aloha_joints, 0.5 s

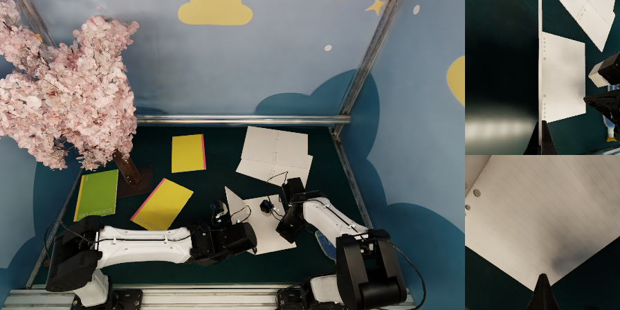R joints 10 79 41 -47 -5 -42, 213 -251 43, 8 10 -99, 80 -60 0, 0. L joints -75 101 69 -27 -26 -86, 178 -82 115, 55 -32 -77, 15 -87 47, 2. Camera -130 -63 885, 63 -1 -78, 0 -100 1
[-1.312, 1.767, 1.198, -0.472, -0.458, -1.498, 0.02, 0.176, 1.385, 0.709, -0.816, -0.085, -0.740, 0.00]

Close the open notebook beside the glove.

[-1.311, 1.767, 1.199, -0.450, -0.455, -1.499, 0.00, 0.176, 1.385, 0.709, -0.816, -0.087, -0.740, 0.00]
